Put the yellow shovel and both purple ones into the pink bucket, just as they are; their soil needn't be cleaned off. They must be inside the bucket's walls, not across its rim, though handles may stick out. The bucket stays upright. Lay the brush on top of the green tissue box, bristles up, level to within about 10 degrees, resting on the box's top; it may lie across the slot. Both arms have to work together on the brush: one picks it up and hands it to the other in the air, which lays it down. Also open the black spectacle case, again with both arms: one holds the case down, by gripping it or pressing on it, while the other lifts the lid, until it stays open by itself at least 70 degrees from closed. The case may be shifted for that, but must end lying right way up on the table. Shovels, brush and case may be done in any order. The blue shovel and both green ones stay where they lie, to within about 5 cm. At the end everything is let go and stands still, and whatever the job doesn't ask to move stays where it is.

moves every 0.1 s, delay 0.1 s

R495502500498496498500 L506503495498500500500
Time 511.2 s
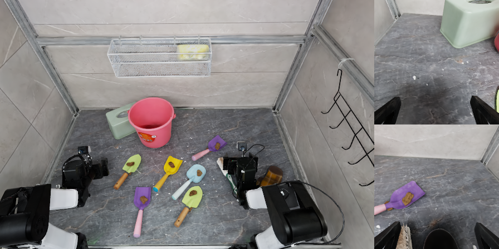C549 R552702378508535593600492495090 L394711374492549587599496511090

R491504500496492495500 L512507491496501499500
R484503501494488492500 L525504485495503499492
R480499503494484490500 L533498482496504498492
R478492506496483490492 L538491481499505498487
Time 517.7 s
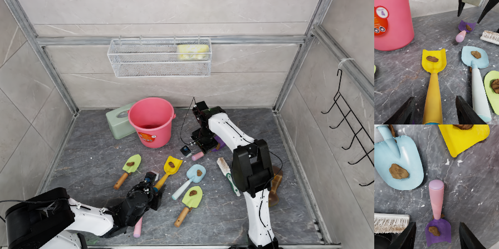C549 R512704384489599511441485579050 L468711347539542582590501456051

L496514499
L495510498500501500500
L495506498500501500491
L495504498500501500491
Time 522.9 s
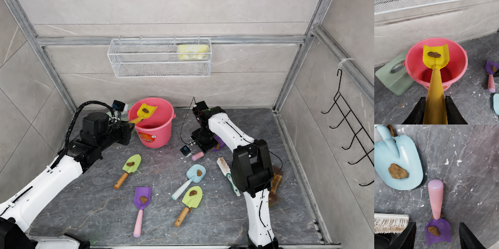C549 R512703385489599511441484579050 L442659384532547582593500463024

L500497500
L499498500
L499499499
L499499499
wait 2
L501500501498500501490
L501501502496500502490
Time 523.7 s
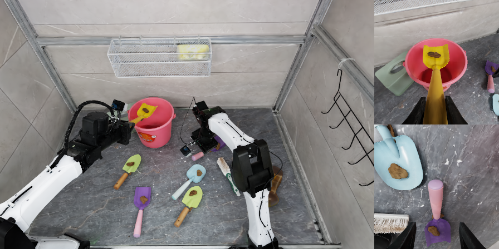C549 R512703385489599511441484579050 L442658384532547582593500463024

L503505508491500503490
L506514514487500505490
L509529521480500508490
L510540523476499509490
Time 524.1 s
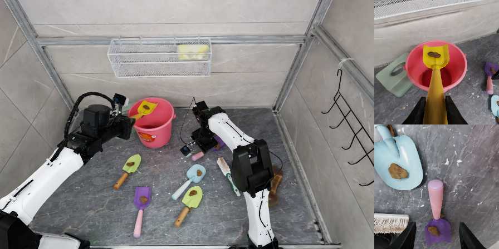C549 R512703385489599511441484579050 L444656389531553579593500463024

L510546522473499510490
L509549519472499511490
L507550516472499511490
L506550513472499511490
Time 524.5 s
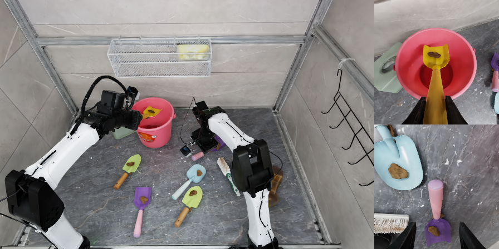C549 R512703385489599511441484579050 L448665399527571565593498464024

L505552510474499511490
L505552507475499511490
R499500501 L503549502478499510490
R499501502 L502544499481499509490
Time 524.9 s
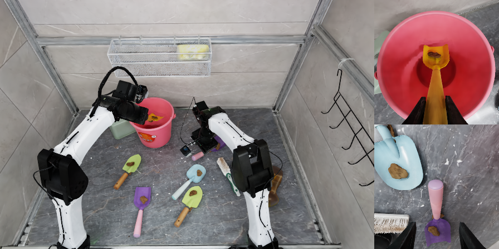C549 R512703385489599511441484579050 L450675407521584550594498465024

R498506503501500501500 L501537495485500507490
R498510505 L501530494488500506490
R497520504502500501500 L501524492491500505490
R497530503 L501520493493500504490
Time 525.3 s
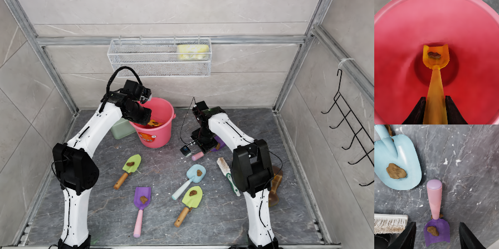C549 R512705386488598513441483579050 L451681408518588543594498465024

R497538500 L501519492494500504490
R495538501500500500500 L501518493494500504490
R494536501 L501519494494500504515
R494533501498500500500 L501520494495500504515
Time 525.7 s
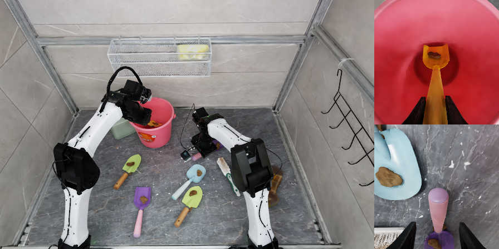C549 R511714385488599512440484579050 L451681408518589542594498466024

R496526500 L501514496497500503514
R497520500 L500508496499500501500
R498515498498501500491 L496500494502498501500
R498512497498501500491 L493491491505497501500
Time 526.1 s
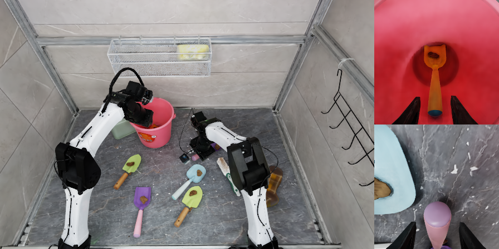C549 R510719386488599512440483578046 L451684407517589541594498466038

R499512496498501500487 L493476479507493502500
R499511495497501499491 L494461470510491503500
R500511495497501499495 L496465470508491503500
R500510495497501499466 L498474467507491503500
